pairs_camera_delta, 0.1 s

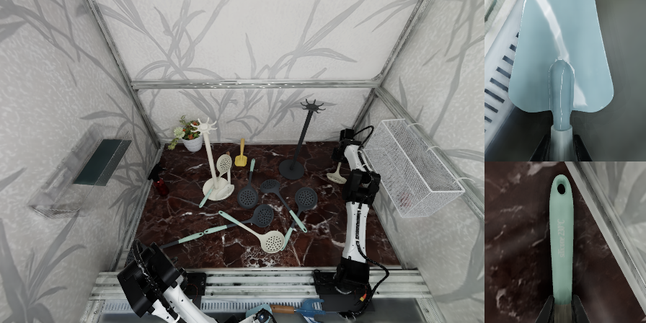R 555 -11 1117, 34 25 91, 88 26 -40, 15. L 2 555 644, 27 46 84, 56 64 -53, 20. Camera 869, -1 -64 -77

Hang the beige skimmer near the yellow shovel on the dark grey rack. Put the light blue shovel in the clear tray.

R: position x=-13 y=-14 z=-37 rotation rx=+0.6 ry=-0.2 rz=-0.5 grip=-15 | L: position x=-8 y=-33 z=-26 rotation rx=+0.1 ry=-0.1 rz=+0.0 grip=-20
